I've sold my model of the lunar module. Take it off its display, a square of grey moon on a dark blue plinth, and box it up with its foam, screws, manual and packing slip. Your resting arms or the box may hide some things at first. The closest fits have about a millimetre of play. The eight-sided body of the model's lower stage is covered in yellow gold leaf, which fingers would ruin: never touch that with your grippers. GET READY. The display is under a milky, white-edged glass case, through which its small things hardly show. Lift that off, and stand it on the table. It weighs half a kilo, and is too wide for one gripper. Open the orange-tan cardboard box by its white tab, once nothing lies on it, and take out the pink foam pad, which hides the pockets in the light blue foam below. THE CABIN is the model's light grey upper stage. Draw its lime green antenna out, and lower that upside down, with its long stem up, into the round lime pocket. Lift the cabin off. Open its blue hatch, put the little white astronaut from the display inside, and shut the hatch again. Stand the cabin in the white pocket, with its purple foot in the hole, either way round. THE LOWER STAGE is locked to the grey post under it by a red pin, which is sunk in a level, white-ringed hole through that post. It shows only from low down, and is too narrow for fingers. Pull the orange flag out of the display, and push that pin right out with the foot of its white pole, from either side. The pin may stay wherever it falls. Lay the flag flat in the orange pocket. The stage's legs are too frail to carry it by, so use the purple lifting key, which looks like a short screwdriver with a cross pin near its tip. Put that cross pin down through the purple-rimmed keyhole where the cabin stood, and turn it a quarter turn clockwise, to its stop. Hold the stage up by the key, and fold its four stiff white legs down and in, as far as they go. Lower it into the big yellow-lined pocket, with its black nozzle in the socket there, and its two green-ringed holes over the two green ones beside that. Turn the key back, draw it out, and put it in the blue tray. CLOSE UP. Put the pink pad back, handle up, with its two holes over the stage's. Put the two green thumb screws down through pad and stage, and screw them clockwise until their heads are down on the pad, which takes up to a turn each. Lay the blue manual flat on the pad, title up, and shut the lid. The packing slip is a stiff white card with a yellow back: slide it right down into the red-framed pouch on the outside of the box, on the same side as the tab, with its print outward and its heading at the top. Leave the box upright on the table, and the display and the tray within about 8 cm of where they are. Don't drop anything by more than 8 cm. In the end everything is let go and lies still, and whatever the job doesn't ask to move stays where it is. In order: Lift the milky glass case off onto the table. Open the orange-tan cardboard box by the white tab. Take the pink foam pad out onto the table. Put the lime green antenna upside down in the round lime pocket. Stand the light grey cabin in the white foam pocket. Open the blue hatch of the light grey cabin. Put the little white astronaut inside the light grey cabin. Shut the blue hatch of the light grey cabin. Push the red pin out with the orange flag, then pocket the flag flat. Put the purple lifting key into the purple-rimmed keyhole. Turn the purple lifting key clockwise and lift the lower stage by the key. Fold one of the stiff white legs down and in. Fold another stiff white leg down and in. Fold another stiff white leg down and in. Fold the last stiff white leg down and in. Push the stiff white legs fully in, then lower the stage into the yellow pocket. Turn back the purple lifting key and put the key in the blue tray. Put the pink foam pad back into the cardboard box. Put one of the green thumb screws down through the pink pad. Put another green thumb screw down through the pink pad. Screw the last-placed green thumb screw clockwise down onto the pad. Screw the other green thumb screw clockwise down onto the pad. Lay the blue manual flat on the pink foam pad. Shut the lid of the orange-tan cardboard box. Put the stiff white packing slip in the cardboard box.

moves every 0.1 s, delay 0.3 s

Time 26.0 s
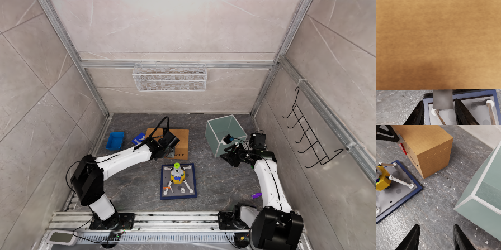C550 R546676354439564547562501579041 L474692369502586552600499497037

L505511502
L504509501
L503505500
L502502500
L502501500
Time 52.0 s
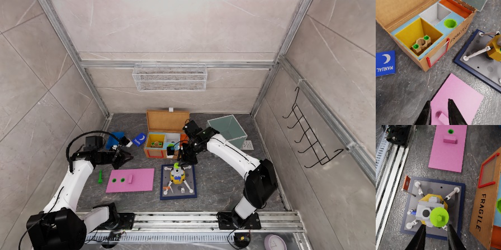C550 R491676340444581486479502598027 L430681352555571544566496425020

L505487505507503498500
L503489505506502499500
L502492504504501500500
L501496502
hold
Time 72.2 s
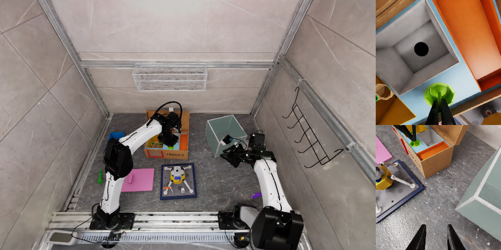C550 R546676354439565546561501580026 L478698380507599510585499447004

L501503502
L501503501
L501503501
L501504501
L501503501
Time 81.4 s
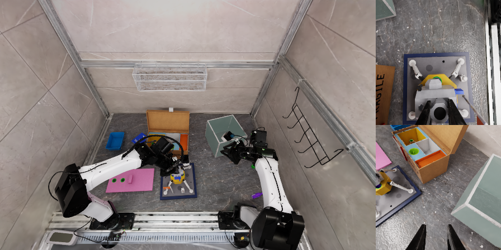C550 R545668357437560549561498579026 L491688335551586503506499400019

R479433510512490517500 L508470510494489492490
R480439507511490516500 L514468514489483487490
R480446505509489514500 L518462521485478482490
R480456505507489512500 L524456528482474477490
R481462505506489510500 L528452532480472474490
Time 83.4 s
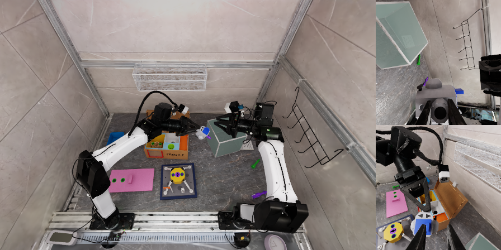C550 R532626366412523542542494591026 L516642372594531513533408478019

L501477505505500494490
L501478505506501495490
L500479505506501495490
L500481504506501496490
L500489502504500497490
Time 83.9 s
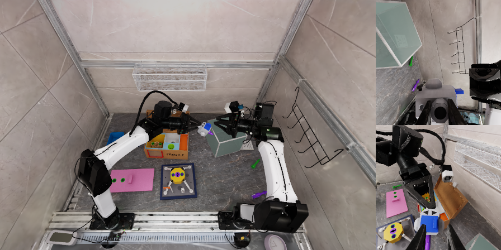C550 R532626366412523542542494591026 L517639374596526513528405485019

L500496501
hold
hold
L500502500
L500502499
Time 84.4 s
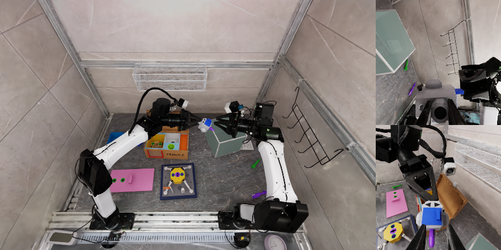C550 R532626366412523542542494591026 L517634375597521514524405480019

L500502500
L500502500
L500502500
L500502500
L500502500
L500502500
L500502500
L500502500
L500502500
L500502500
L500502500
L500502500
R494502504501500498500 L500502500
R489503507501500497500 L500502500
R490504509502500497500 L500502500
R493504512502502498494 L500502500
R495503512501503498494
R494504511501503498500
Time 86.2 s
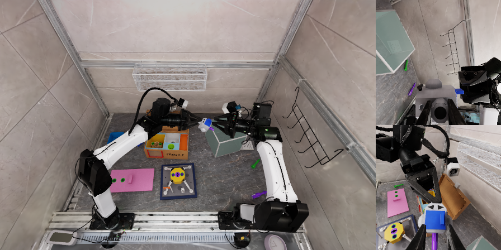C550 R529626366412524540540493591026 L517634375597521514523405480019

R496505510
R497505511
R496506511
R495507511
R496507510
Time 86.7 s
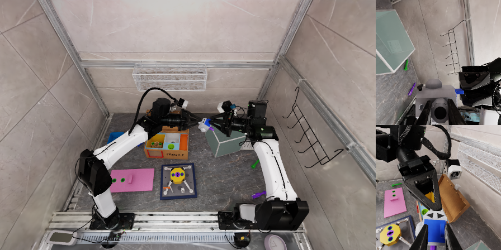C550 R526626367412525541540490591021 L517634375597521514524405480019

R499508509
R501508508
R502508507
R502508506
R501508506
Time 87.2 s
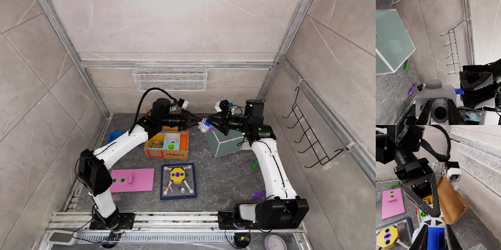C550 R524626369413525542540489591021 L517634375597521514524405480019

R501507505
R501504503
hold
hold
hold
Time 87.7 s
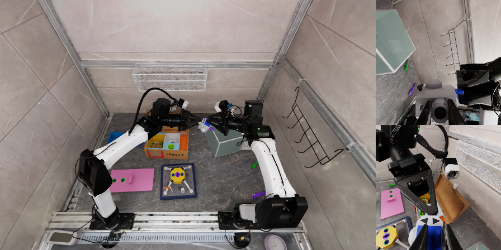C550 R524628370413526542541491591021 L517634375597521514524405480019

R500500499500499500495
R500500499500499500495
R500500499500499500492
R500500499500499500493
R500500499500500500494
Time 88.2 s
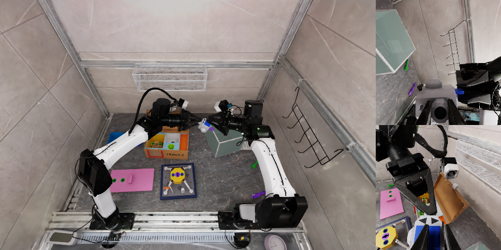C550 R524628371413526543542491590018 L517634375597521514524405480019

R500500499500500500495
R500500499500500500495
R500500500500500500495
hold
hold
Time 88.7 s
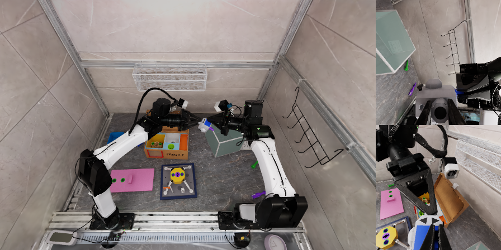C550 R524628371413526543542491590005 L517634375597521515524405480019

R500500500500500500506
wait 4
R500498498510503496500
R500495496520507492500
R500492494530510488500
R500489493535512485500 L500496499
R500488494537512484500 L500495500
R499488494538512484500 L500495501
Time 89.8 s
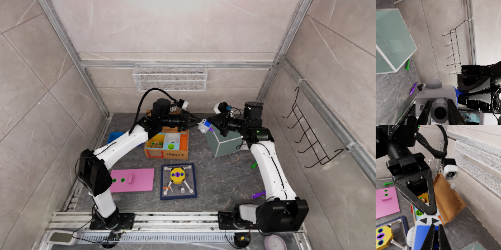C550 R524629370416525548544482588004 L517635375596522514525405481019

R498489494538512484500 L500495502
R498490494538512484500 L500495502
R498491494538511484500 L500495501
R497491494537511484500 L500495501
R497492493537512484500 L500495501
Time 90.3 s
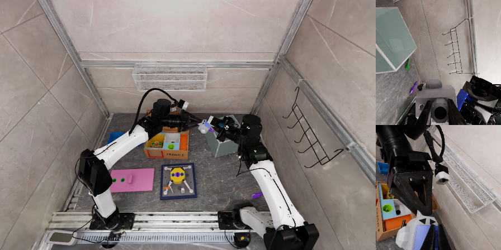C550 R523628367429514569549439563004 L517635375596523514525405481019

R497493492537512483500 L500495500
R497494492537513483500 L500495500
R497495492537513483500 L500495499
R497496492537513484500 L500496499
R497497492537513484500 L501497499
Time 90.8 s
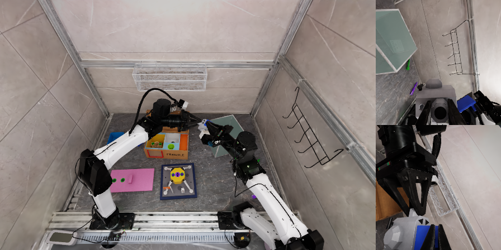C550 R522628364440493580540411522004 L517635375596523515525405480019

R497498492537513484500 L501497498
R497498491538514484500 L501497498
R498497490538514484500 L500498499
R498498490538514485500 L500498498
R500496492528510489500 L501498498
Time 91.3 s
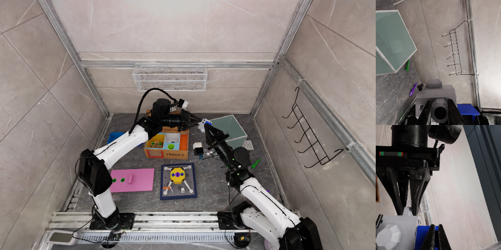C550 R520629362448467579522406475004 L517635376596522515525405480019

R501495493518506494500 L501499497
R502496494508504497500 L501499497
R502497495504502498500 L501500498
R502498497503501499500
R501498497
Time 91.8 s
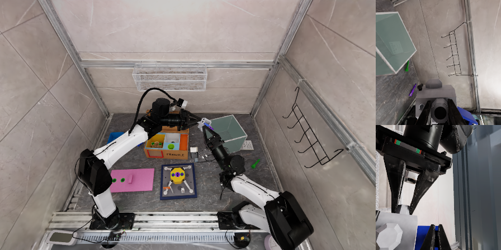C550 R519630361450450570504418443005 L517634376597521515524405480019

R501498497
R501498498 L499502500
R501498499 L499502500
L498502500
L499502500
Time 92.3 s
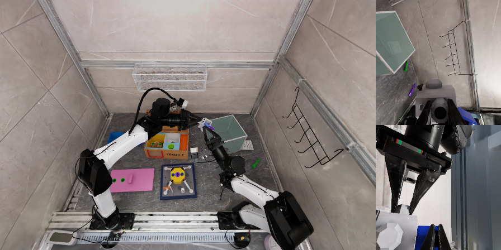C550 R519630361450448569502419441005 L517634376597520515523405479019

L499503500
L499503500
L499503500
L500502499
L500502499
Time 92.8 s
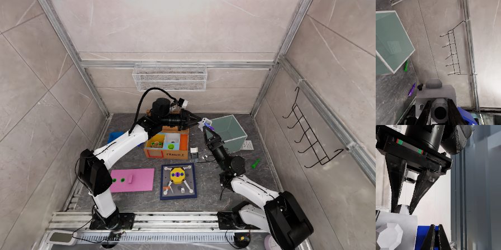C550 R519630361450448569502419441005 L517633376597520515523405480019

L500502500
L499502500
L499502500
L500502500
L500502500
L500502500
L500502500
L499502500
L500502500
R500499500500500501516 L500502500
R500499500500500501516 L500502500
R501499500500501501511
L500498501
L500497501
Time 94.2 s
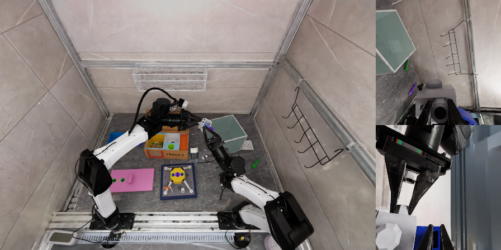C550 R519630360449448569502419441014 L517634375597522514524405480019

L500497501
L500497501
L501497501
L501498501
hold
hold
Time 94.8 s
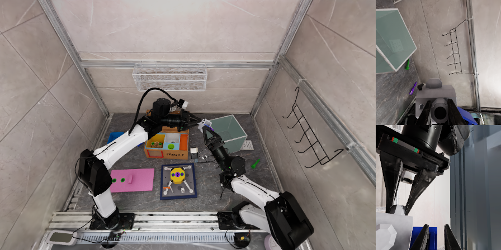C550 R519629360450448569502420441019 L517635375596522514525405480019

hold
hold
L500502500
L500502500
L500502500
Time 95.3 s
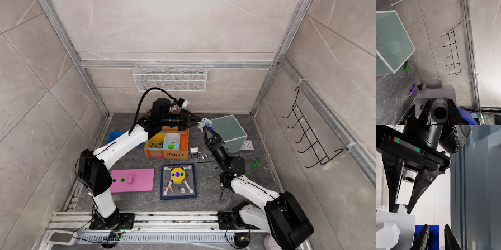C550 R519629360451448569502419441019 L517634375597521515524405479019

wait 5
R503505495
R507509489
R511513484
R513510481
R511509482498498503500
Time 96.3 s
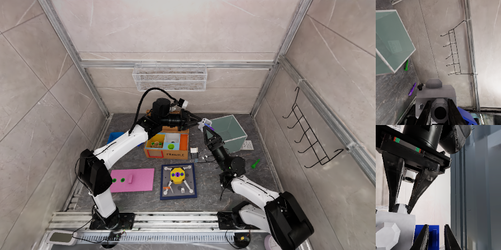C550 R520630360450448570502419441019 L517634375597521514524405480019

R507509484495497505500
R502512487486494510500
R498519491478493514500
R495528494469492517505
R495538499463493519505
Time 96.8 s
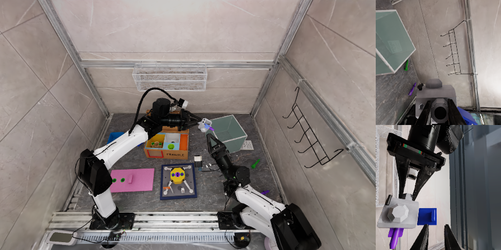C550 R523634352451447569505419442019 L517634375597521514524405480019

R494546505457495519506
R493552509454497518500
R492554511452499516500
R492549510452502516500
R491543508453505517500
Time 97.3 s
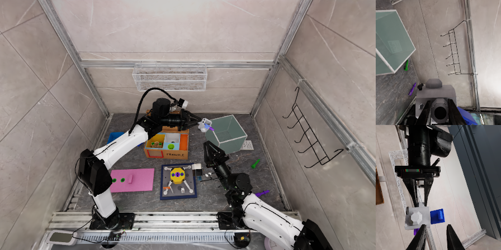C550 R520639345451459577532409473026 L517634375597521515524405480019

R491540506454507518500
R491542504455511517500
R491543501455513516500
R491542496456516517500
R493541493458519518500
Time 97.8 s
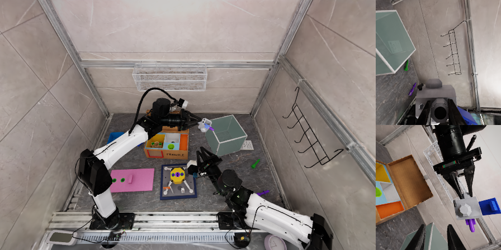C550 R513653345454497589551417523027 L517634375597521515524405480019

R495541488459522518500
R496542484460524519500
R497540480462527519500
R498540477463529519500
R500540474465531517500
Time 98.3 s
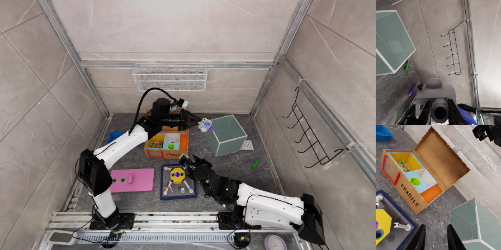C550 R505667342465537586569448551027 L517634375597521515524405480019

R501538472465533516500
R500536469465534514500
R499534468465535513500
R499532467466536510500
R499531466467536507500
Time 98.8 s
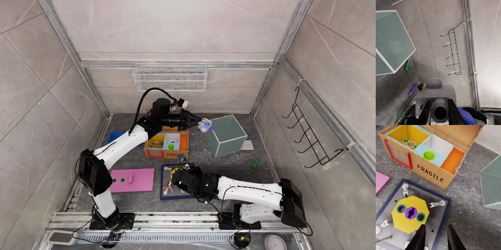C550 R499680334480567572591485539027 L517634375597521515524405480019

R499527467470534504500
R500523468473532501500
R502518472477528499500
R504514476480525498500
R506513480484521496500
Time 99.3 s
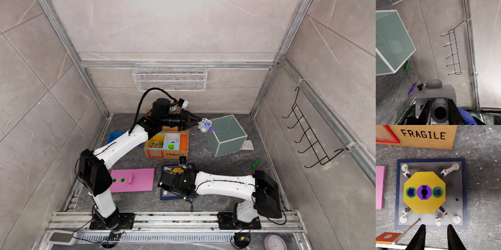C550 R494691325494588548600506501027 L517634375597521515524405480019

R507513483486518495500
R509516489489512495500
R511519494492508495500
R512522499494505495500
R513528502496504495500
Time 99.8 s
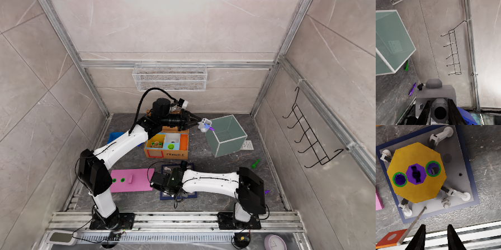C550 R491697319502595531597506475027 L517634375597521515524405480019

R512523501496503495500
R510514500497502496500
R507506499497501496500
R509505498497501495500
R511505498497501495500
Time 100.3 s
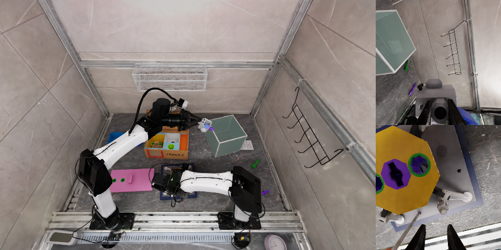C550 R492704319504596527595505470027 L517634375597521515524405480019

R511505498497501495500
R511504498497501495500
R510504498498501495500
R508503497499500496500
R505501498
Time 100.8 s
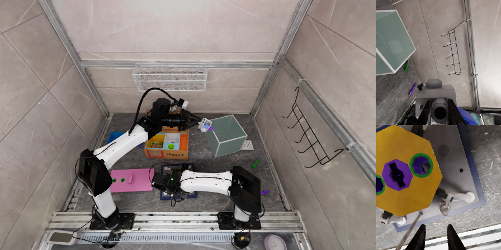C550 R491704320503596527595505469027 L517634375597521515524405480019

R503500499
hold
hold
hold
hold
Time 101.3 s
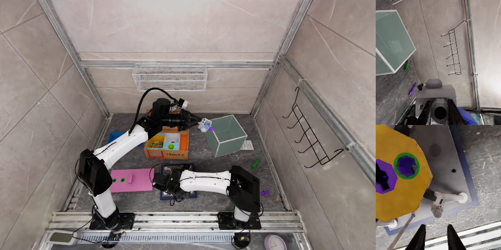C550 R494705319508597525595500469027 L517634375597521515524405480019

R500503502500503500500
R501507504500506500500
R500507504500506500500
R500509505500507501500
R499509505501507501500
R499509505501507502500
R498509505501507502500
R498509506501508502500
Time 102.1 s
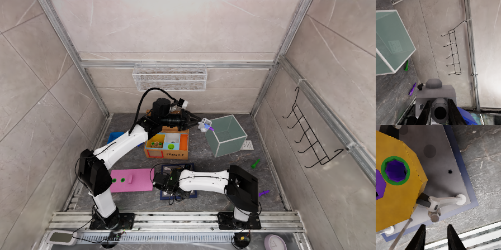C550 R495707320510596524594499465027 L517634375597521515524405480019

R497509507501508502500
R497507505501506502500
R497505504501504502500
R496503503
R496502503
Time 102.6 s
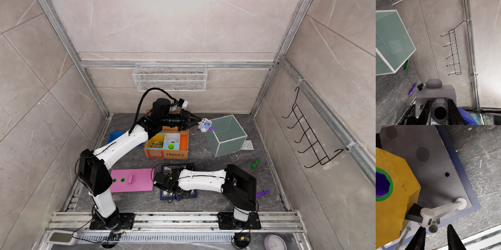C550 R496710321512596524590499457027 L517634375597521515524405480019

R497502503
R497502502
R497502502
R498501501
hold
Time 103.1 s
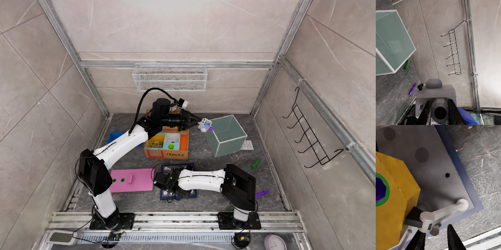C550 R496711321511596524590500456027 L517634375597521515524405480019

hold
hold
R500499501500500500494
R500499501500500500494
R500499500500500500488
R500499500500500500488
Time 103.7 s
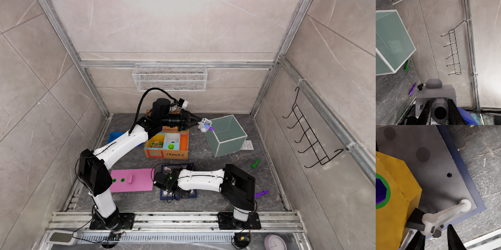C550 R495711322511596524589501455026 L517634375597521515524405480019

R500499500500500500490
R500499500500500500492
R500499500500500500495
R500499500500500500495
R500499500500500500504
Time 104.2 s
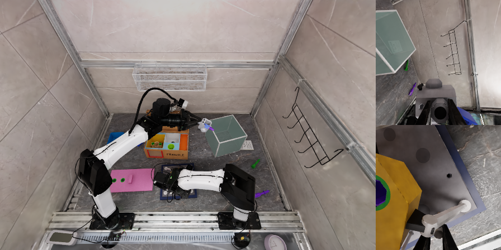C550 R495711322511596524589501455015 L517634375597521515524405480019

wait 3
R499488498 L497510499506499502490
R498477496 L494521498512499505490
R496467494 L491530497518498507490
R497461493 L489525497524498506490
R500459491 L489514497526498505490
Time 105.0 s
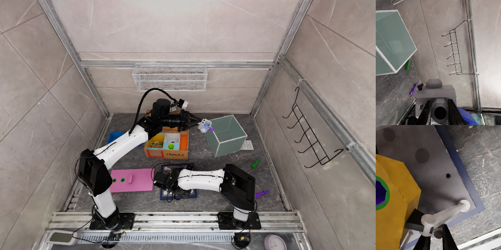C550 R495710322512596524589500454015 L517637375596523515526406479019

R503458491 L490507497527499503490
R510457497501501503500 L492500497525499502490
R516457502502503505500 L494500497522499502490
R523457507504505507500 L498494498517500500490
R525456512505506509500 L500489499512500499490
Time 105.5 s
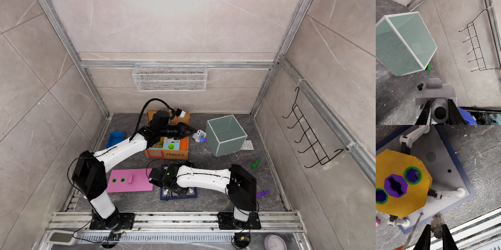C550 R493698321511596524589502454015 L512653373592531522537415464019

R524459514506506509500 L501485500509500498490
R525461515507507510500 L501485499507500497490
R526462516508507510500 L502486498506501497490
R527461517509508511500 L502487498505501497490
R520471513507505508500 L502489498504501498490
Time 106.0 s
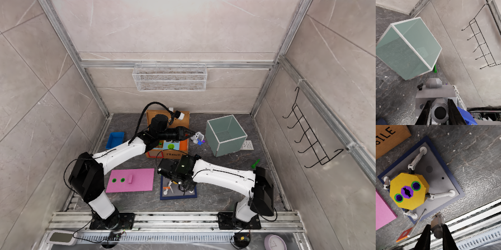C550 R501683324503596527584512448015 L510656373591532526540421454019

R519470512507505508500 L501492498
R518468513508506509500 L500496499
R521461517509507511500
R516465513509505510500
R516464511509504510500
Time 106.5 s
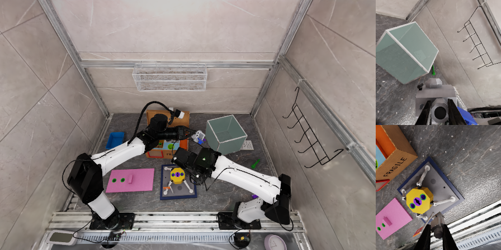C550 R510671329495594534576525440015 L511653373592528527538422450019

R516464510509504509500
R519458512509505511500
R515464510508504509500
R514464509508503509500
R513464509507503508500
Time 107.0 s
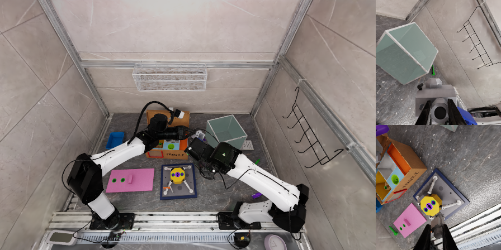C550 R518659334488590542565539435015 L511652372592528527538423450019

R516458512508505510500
R511466508507503509500
R509468512506503508500
R508469518506504508500
R508466525506506509500
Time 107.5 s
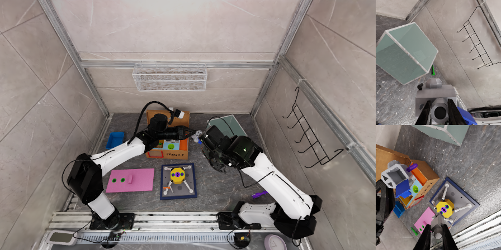C550 R525645339484585551553551432015 L511652372592528527538423450019

R506471531506506507500
R503477535505506506500
R501483535504505505500
R499486532504503505500
R496489526505501505500
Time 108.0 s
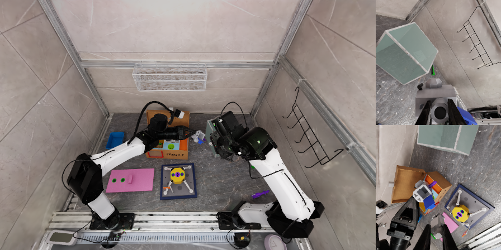C550 R531634348484580558539559429015 L511652372592528527538423450019

R493491523506500505500
R487497518506499504500
R483502515506498504500
R481509512505498503500
R480512510505498503500
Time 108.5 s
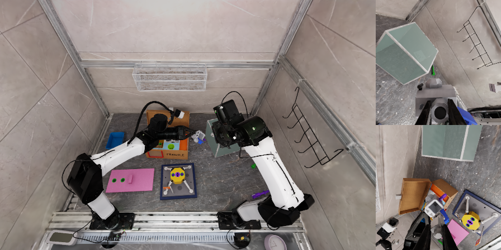C550 R533634357488580558532559426015 L511653372592528527538423450019

R481508510506499504500
R485503510507500504500
R488498509508501504500
R491494508508501504500
R492493507508500504500
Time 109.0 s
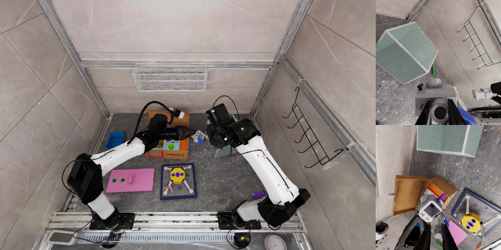C550 R528642359487582556534557425015 L511653372592528527538422450019

R492494506508500504500
R492496505507500503500
R491496505507500503500
R491496506507500503500
R493495506507500503500
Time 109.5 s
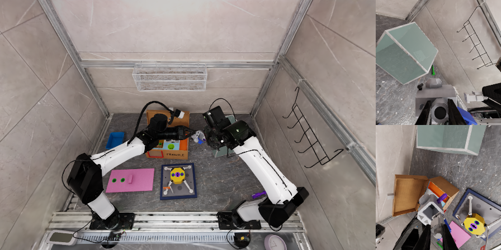C550 R526644360487581557533558425015 L511652372592528526538423450019

R495492506507500503500
R496490505507500504500
R496489504506500504500
R496490504506500503500
R496490504506500503500
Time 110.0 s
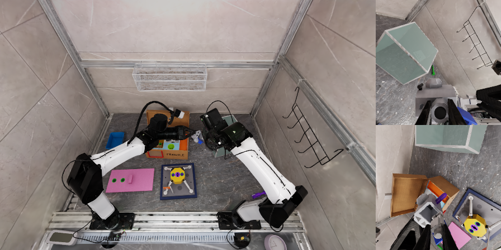C550 R524647361487581558533558426015 L511652372592528526538423450019

R497491503505500503500
R498494502504500502500
R499497502
hold
hold
